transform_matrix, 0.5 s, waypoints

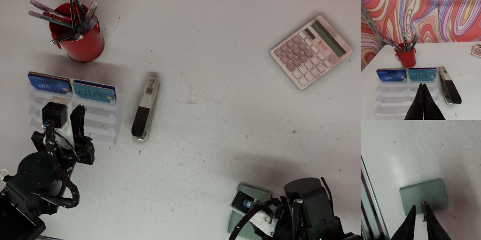R 166 -152 52, 12 42 -90, 94 -33 -3, 21. L 299 224 147, 94 -1 -35, -2 -100 -1, 0. Camera 158 -5 817, 23 6 -97, 18 -98 -1
right matrix: 0.312 0.943 0.118 0.166 0.845 -0.332 0.418 -0.152 0.434 -0.031 -0.901 0.052; gripper: 0.021
left matrix: 0.348 -0.017 0.937 0.299 -0.019 -1.000 -0.011 0.224 0.937 -0.014 -0.348 0.147; gripper: 0.000

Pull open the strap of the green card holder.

right matrix: 0.341 0.929 0.145 0.173 0.847 -0.370 0.381 -0.154 0.407 -0.007 -0.913 0.033; gripper: 0.020
left matrix: 0.355 -0.019 0.935 0.299 -0.022 -1.000 -0.012 0.224 0.935 -0.017 -0.355 0.145
